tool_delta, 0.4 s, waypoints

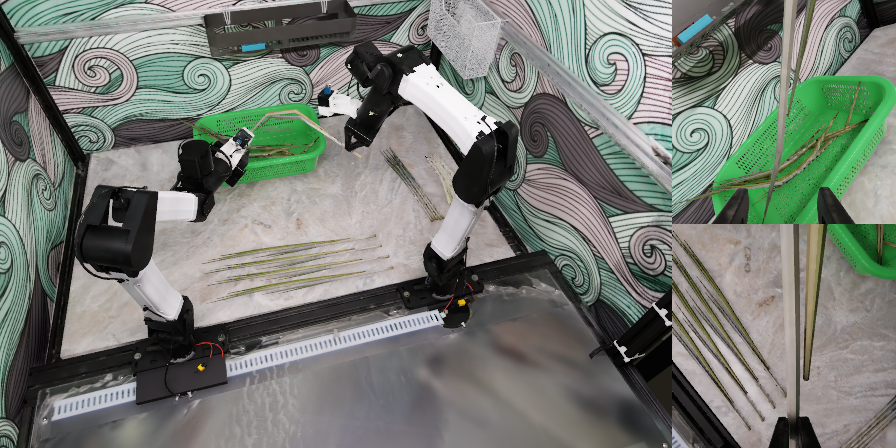R 34 653 805, -38 91 16, 39 0 92, 6. L -238 714 868, 30 15 94, 75 57 -33, 41. Camera 929, 0 75 66, 100 0 0

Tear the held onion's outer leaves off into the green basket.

R500500500500500500498 L494504503499498498501
